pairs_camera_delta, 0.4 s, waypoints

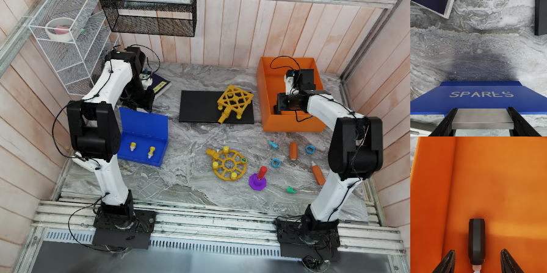R 316 -137 1012, -5 -10 99, 100 -3 4, 48. L -230 -102 935, 0 45 89, 98 19 -10, 50. Camera 894, 1 -52 -85

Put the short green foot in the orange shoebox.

R: position x=-2 y=-4 z=-67 rotation rx=-2.5 ry=-1.0 rz=-4.1 grip=+1 | L: position x=+0 y=-3 z=+0 rotation rx=-0.3 ry=-0.2 rz=+0.2 grip=+18
